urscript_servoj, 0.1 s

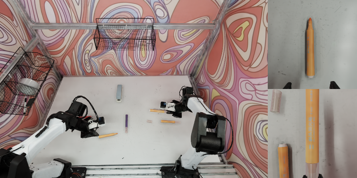R joints -10 97 63 -46 -28 -92, 340 -283 78, 25 44 -86, 97 -14 21, 14. L joints -18 71 45 -49 26 58, 206 158 98, 9 -49 -87, -98 -18 0, 42. Camera -120 -54 878, 63 -1 -77, -1 -100 0
servoj([-0.1729, 1.6856, 1.1073, -0.7972, -0.4909, -1.6078]) # right
rq_move(216) # right
servoj([-0.3131, 1.2337, 0.7879, -0.8540, 0.4504, 1.0142]) # left
rq_move(137) # left

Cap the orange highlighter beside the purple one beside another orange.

servoj([-0.3456, 1.9162, 1.3585, -1.1340, -0.4941, -1.8791]) # right
rq_move(255) # right
servoj([-0.3176, 1.2578, 0.7781, -0.8216, 0.4390, 0.9931]) # left
rq_move(134) # left
